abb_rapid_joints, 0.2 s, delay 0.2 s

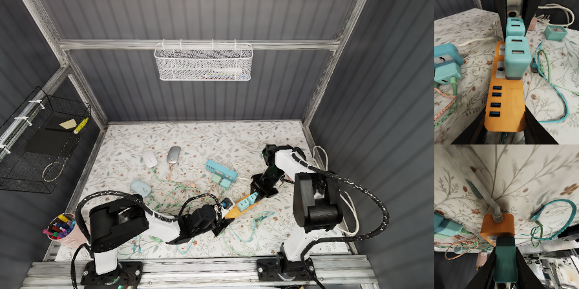R joints 4 99 66 -69 -24 62, 245 -219 81, -24 39 -89, -86 -50 1, 26. L joints -68 111 42 37 -8 -6, 194 -111 34, 44 -72 -53, -85 -53 1, 48. Camera -124 -63 885, 63 -1 -78, -2 -100 0
T_ROB_R: MoveAbsJ [3.7,99.1,65.7,-68.7,-23.5,61.6], vmax, fine, tool0;
T_ROB_R: g_MoveTo 25.7;
T_ROB_L: MoveAbsJ [-67.5,110.7,41.5,37.0,-8.1,-5.6], vmax, fine, tool0;
T_ROB_L: g_MoveTo 48.5;

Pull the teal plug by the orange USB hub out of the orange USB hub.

T_ROB_R: MoveAbsJ [3.6,98.6,67.6,-72.1,-25.5,61.0], vmax, fine, tool0;
T_ROB_R: g_MoveTo 0.0;
T_ROB_L: MoveAbsJ [-67.6,111.1,41.2,35.9,-8.2,-5.6], vmax, fine, tool0;
T_ROB_L: g_MoveTo 4.6;
